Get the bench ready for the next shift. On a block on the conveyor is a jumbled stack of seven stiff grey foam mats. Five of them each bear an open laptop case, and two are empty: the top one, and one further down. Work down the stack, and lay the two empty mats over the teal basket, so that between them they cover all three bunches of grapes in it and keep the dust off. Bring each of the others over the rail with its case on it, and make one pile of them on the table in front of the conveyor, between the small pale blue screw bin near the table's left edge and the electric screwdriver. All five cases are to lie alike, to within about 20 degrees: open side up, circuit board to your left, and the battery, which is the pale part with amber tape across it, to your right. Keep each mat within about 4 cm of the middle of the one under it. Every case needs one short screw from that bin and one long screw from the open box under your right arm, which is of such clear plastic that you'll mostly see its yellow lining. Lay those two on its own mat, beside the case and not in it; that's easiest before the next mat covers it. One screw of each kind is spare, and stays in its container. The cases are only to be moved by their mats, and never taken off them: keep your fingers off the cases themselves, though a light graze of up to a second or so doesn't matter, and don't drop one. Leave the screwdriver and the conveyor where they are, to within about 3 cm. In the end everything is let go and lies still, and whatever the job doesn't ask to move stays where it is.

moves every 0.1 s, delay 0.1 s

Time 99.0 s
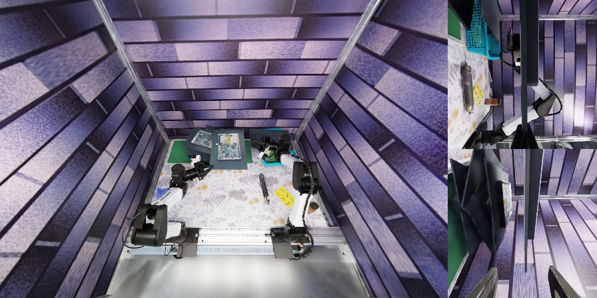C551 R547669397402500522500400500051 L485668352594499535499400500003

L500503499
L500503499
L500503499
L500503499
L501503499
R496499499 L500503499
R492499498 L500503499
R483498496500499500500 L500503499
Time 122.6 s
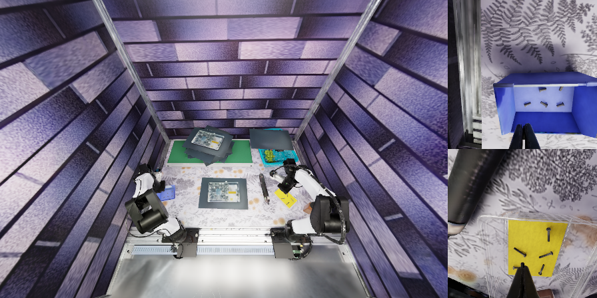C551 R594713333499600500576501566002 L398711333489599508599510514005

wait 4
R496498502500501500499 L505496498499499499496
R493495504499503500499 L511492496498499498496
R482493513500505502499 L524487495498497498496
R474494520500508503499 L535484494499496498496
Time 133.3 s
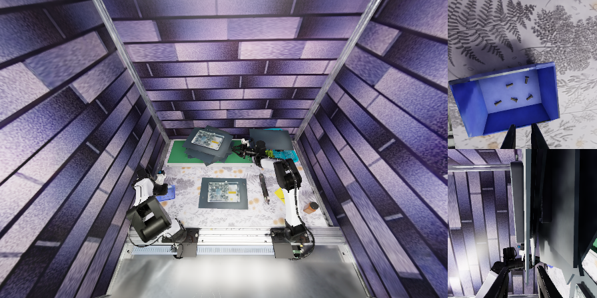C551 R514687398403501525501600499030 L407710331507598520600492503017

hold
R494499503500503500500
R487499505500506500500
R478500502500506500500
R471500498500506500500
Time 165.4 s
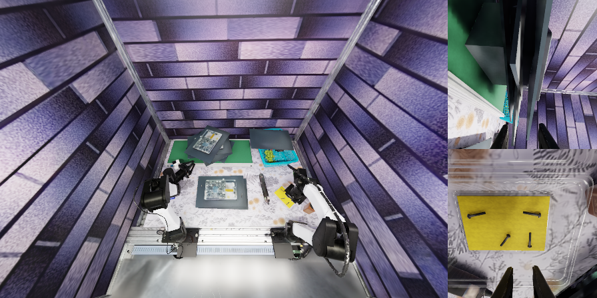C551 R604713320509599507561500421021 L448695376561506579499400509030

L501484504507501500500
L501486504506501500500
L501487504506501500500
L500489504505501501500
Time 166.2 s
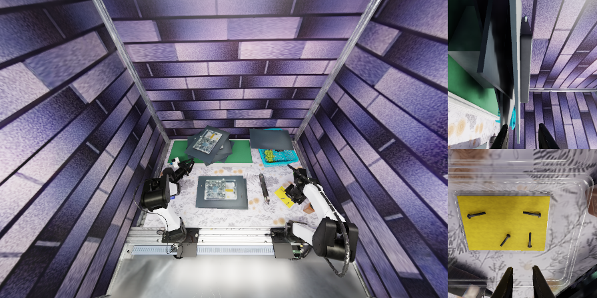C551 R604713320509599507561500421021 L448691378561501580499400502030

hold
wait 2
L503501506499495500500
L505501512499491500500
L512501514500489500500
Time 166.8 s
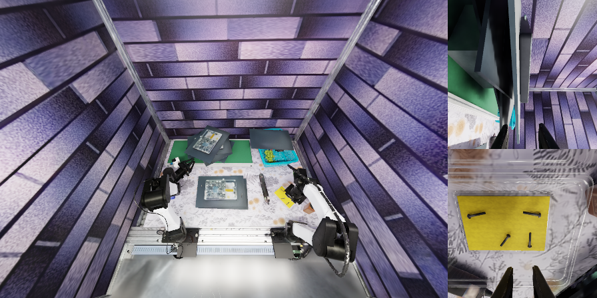C551 R604713320509599507561500421021 L450691378560501580499400502030

L515501515499488500500
L516501514500488500500
L515501512500488500500
L511500510500488500500
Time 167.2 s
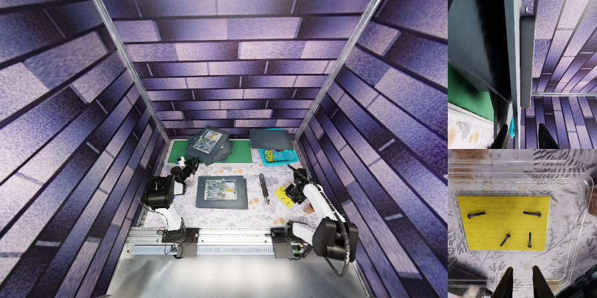C551 R604713320509599507561500421021 L459691381555502583500400502030

L509499509500488500500
L506499506500491500500
L504498503500494500500
L499498502500496500492
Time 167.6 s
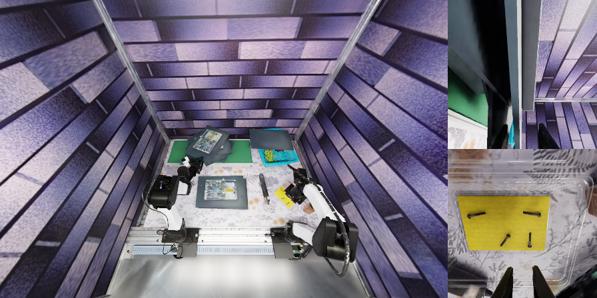C551 R604713320509599507561500421021 L465692382551502586500400503030

L496498502500497500492
L496498502500497500495
L496498501
L496499501
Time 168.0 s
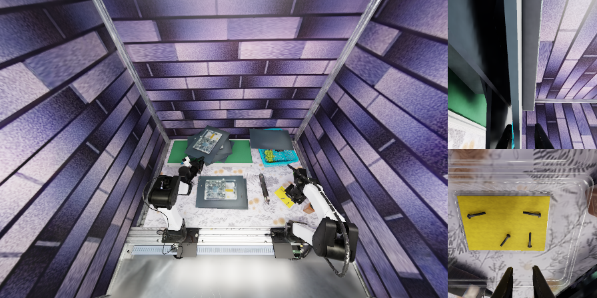C551 R604713320509599507561500421021 L465692383550502587500400503023

L496498501
L497498501500499500477
L498498500500499500477
L499498500500499499492
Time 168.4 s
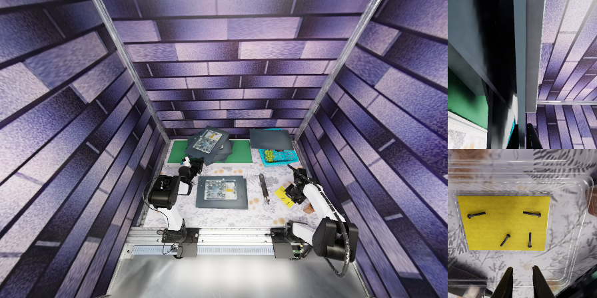C551 R604713320509599507561500421021 L465692383549503587500400503006

L499498500
L499498500
L499498500
L499495500
L499492500499500500497
L499483500
L499476500
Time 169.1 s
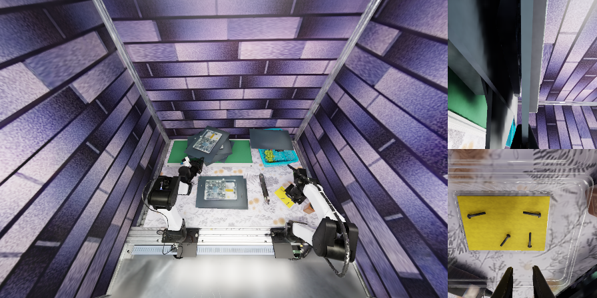C551 R604713320509599507561500421021 L465691383549504587499400504003

L499471501502500501497
L499467502505500501497
L500471503506500501497
L500474504508500501497
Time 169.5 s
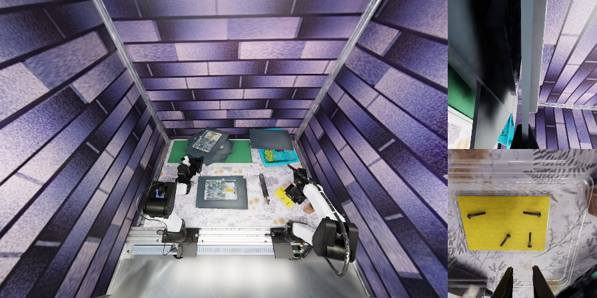C551 R604713320509599507561500421021 L464688382548508587499401510004

L500476504509501501497
L500477504509501501497
L500476504509501501497
L500477504509501501497
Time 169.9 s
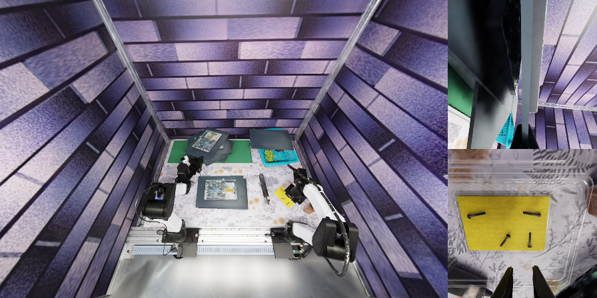C551 R604713320509599507561500421021 L464687382548509587499401511004

L500477504509501501497
L500478503509501501497
L500479502509500501497
L500480501509500500497
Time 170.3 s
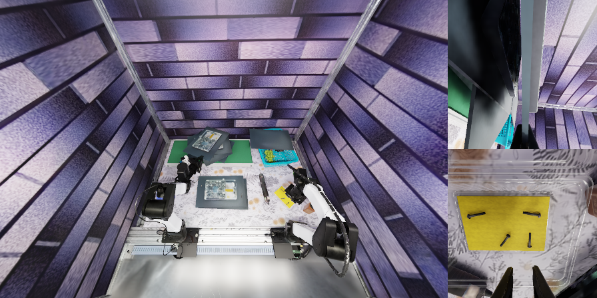C551 R604713320509599507561500421021 L464686383548509587499401511003

L501481500508501500497
L501482500508501500497
L501485500507500500497
L501490500505500500497
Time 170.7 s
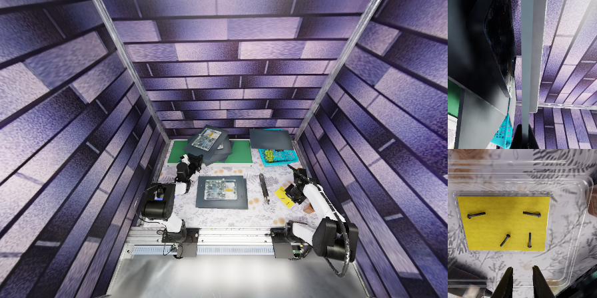C551 R604713320509599507561500421021 L464683383548505588500400505003

L501495500
hold
L501503500
L501504500
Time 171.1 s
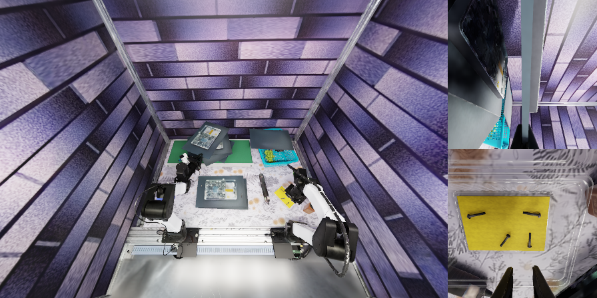C551 R604713320509599507561500421021 L464681383548502588500400502003

L501504500
L501503500
L501504500
L501503500
L500503500
L500503500
L500503500
L503505496496506501498
L506507491493511502498
L508503482491517503498
L507499474490521503498
L508494463490524503498
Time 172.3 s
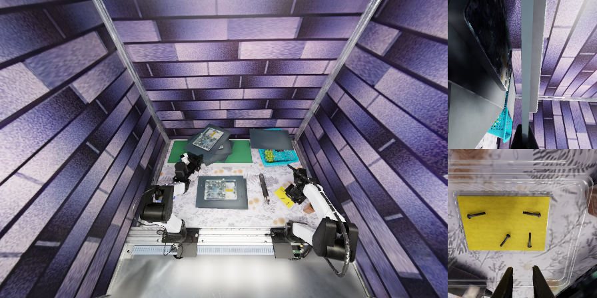C551 R604713320509599507561500421021 L465681381555507583501400507003

L510494456489527503498
L511501461490523502498
L512505458489523501498
L512508455488524500498
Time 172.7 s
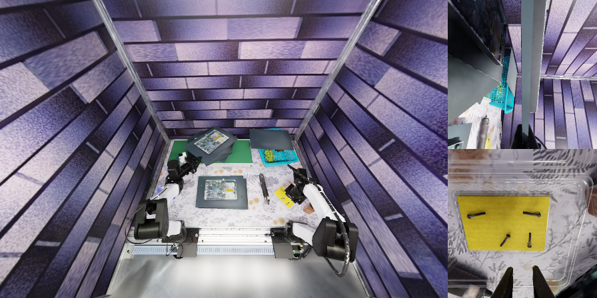C551 R604713320509599507561500421021 L466674370571511569507401508003

L509508458488521500498
L510505454490523499498
L512504450491525498498
L512506454490523498498
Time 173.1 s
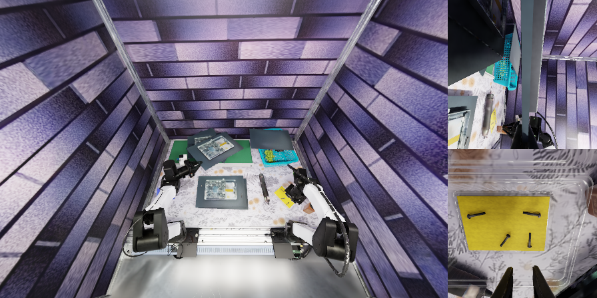C551 R604713320509599507561500421021 L467672359582515556511401510003

L514508450490524496498
L515510446490526494498
L513512451490523493498
L514513449490522491498
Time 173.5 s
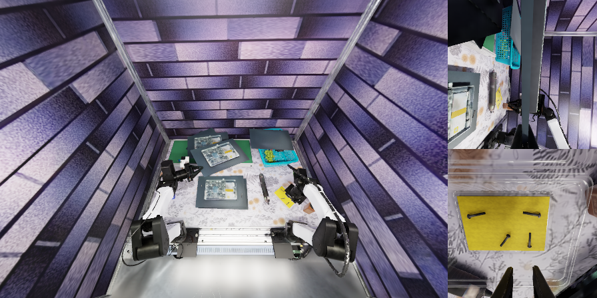C551 R604713320509599507561500421021 L470672349590517540516402508003

L514513447490522489498
L514516447490520489498
L513516448488518488498
L511518449486515487498
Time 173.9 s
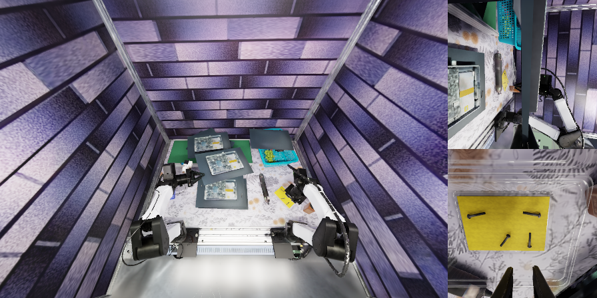C551 R604713320509599507561500421021 L473677341594520529520402503003

L511515450484513486498
L508510451484511485498
L506504454484508484498
L501503458484505486498
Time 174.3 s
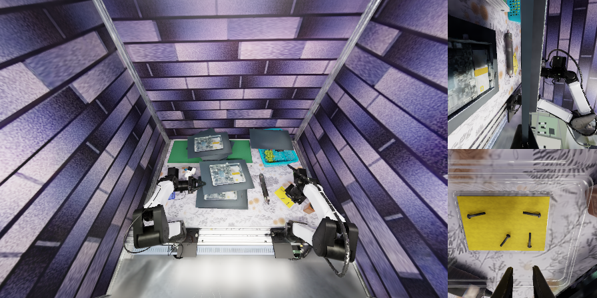C551 R604713320509599507561500421021 L474686332596525515525403501003

L498503460483502489498
L494505466481501490498
L492508471479500490498
L493509477474499487498
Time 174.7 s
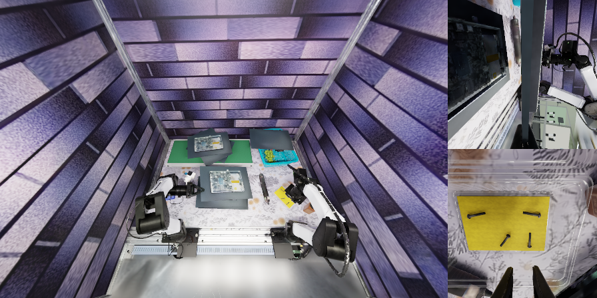C551 R604713320509599507561500421021 L471693326595528509529404494003

L495504482473497486498
L500495485472496484498
L502488487472495484498
L503485487473495485498
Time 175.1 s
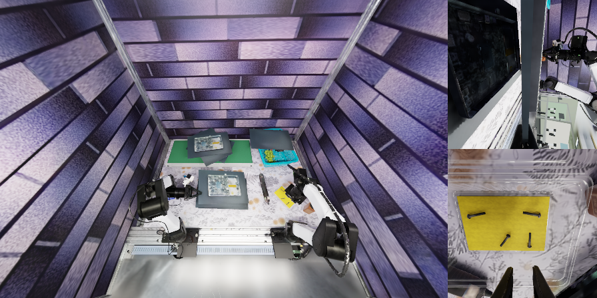C551 R604713320509599507561500421021 L467701325595529506529405495003

L504485486473495486498
L505485484472496488498
L505486482472497489498
L504494483474497493514
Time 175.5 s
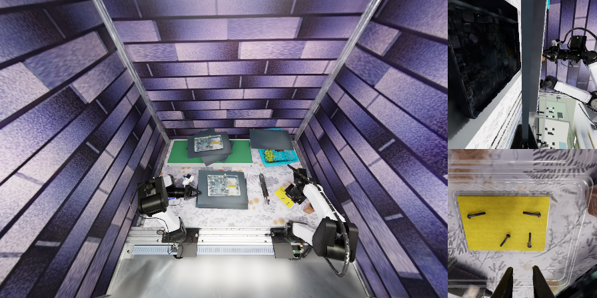C551 R604713320509599507561500421021 L466702326596528505529404495003

L503502483475497496505
L503510484477498500500
L504514482476497502500
L505518480478497505508
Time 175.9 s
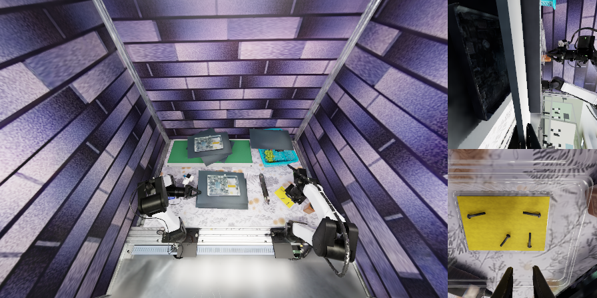C551 R604713320509599507561500421021 L465705327594533506534406493007

L505522479481498508508
L506517477480498504505
L509516473476497502506
L510516470474497500506
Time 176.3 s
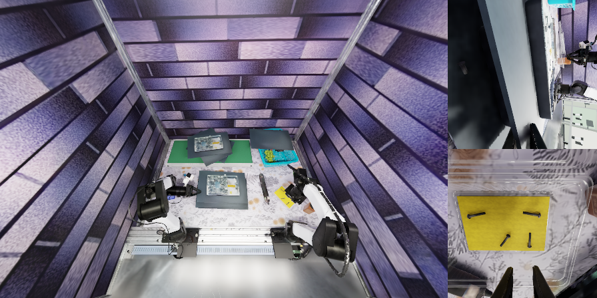C551 R604713320509599507561500421021 L463711331588546511548413486015

L511515468474497500500
L511510466474497497500
L512509465474496496506
L512509463473496496506
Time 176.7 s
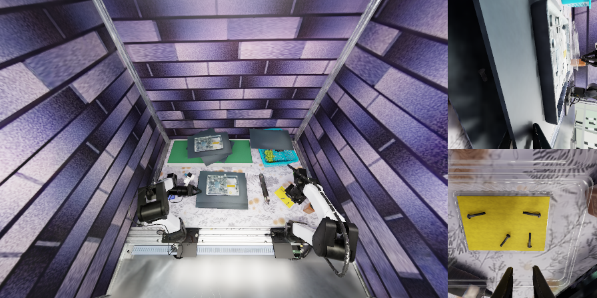C551 R604713320509599507561500421021 L462715333583554513556418484022

L512511463473497496500
L512512463473497496500
L512513462474497496500
L513512460473497495500
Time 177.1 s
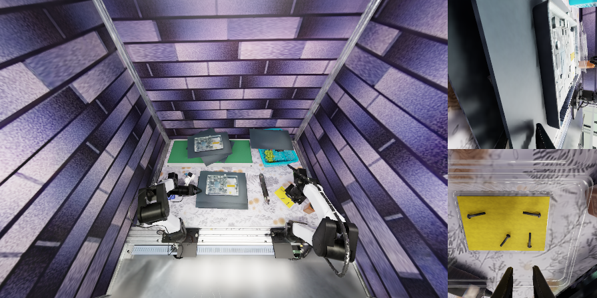C551 R604713320509599507561500421021 L462717335580558515560422483025

L513508459473497494500
L513506458473497493500
L513504457473497492500
L513505456472497491500
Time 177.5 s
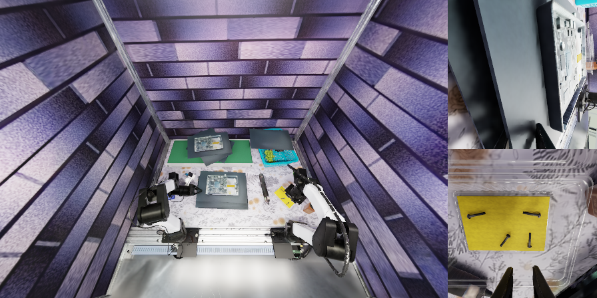C551 R604713320509599507561500421021 L462718335578560516562424483025

L513505456472498491500
L513503459473498491500
L511500465476499492500
L509499470480499493500
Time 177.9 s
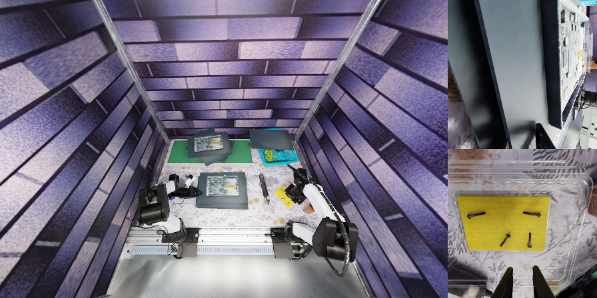C551 R604713320509599507561500421021 L463720332580559513560421490025

L508499471481499494500
L507499473483500495500
L506499477485500497500
L504499481488500498500
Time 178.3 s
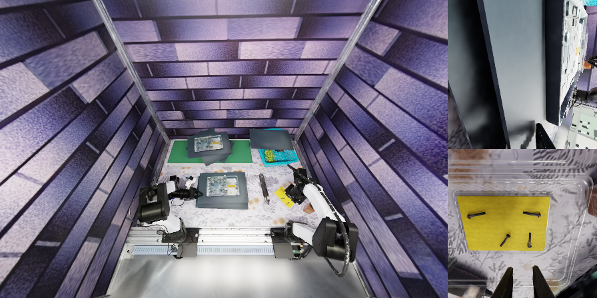C551 R604713320509599507561500421021 L464720328582556509557418497025

L502499485491501499500
L500499491494501500500
L499499496497501501500
L498499501
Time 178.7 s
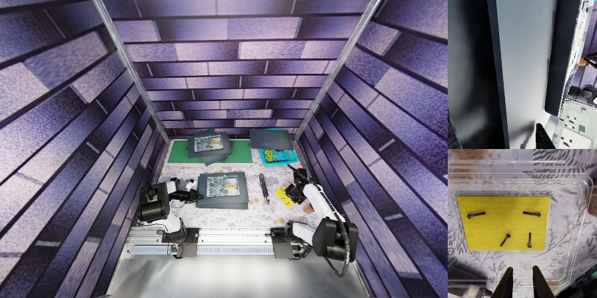C551 R604713320509599507561500421021 L466720324583555504555416505025

L498499504
L498499505503500502500
L498499506504500501500
L498499505503500501500
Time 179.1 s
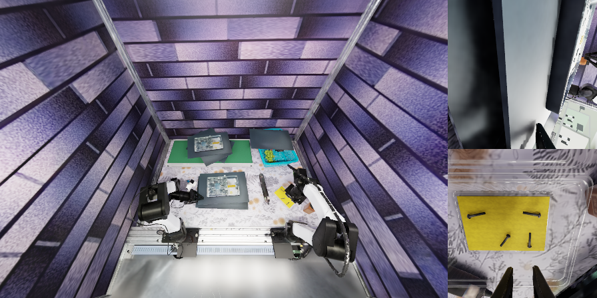C551 R604713320509599507561500421021 L465720323583555502555417506025

L498499505503500501500
L499499505503500501500
L499499503
L499500503
L500500502
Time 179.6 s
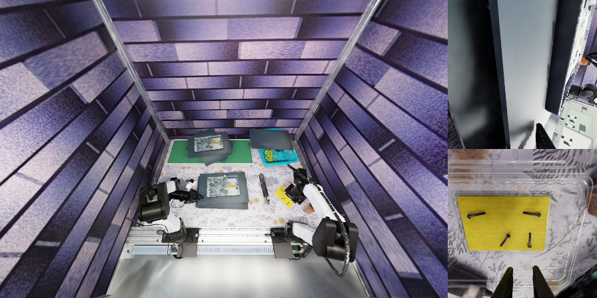C551 R604713320509599507561500421021 L465720324583556503556417504025

hold
hold
hold
hold
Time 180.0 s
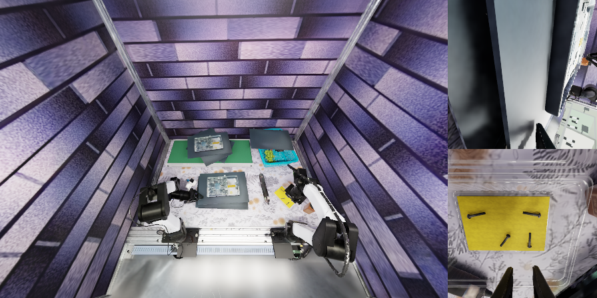C551 R604713320509599507561500421021 L465720325582556504556417503025

hold
L496500496499501499500
L492499493499502500500
L483497490499504500500
L473496487498505500500
